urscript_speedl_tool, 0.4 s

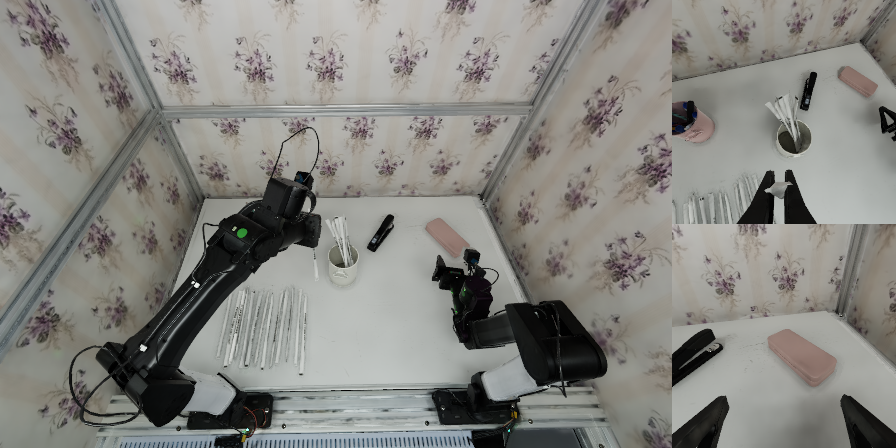R 356 759 497, 12 17 98, 99 4 -12, 84. L -57 533 453, 32 64 69, 94 -11 -34, 6. Camera 877, 0 76 65, 100 0 0

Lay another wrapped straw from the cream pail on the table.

speedl(in_tool([0.000, 0.000, 0.000, 0.00, 0.00, 0.00]), a=5) # right
rq_move(0) # right
speedl(in_tool([-0.083, 0.032, 0.066, -0.15, -0.36, 0.38]), a=5) # left
rq_move(245) # left
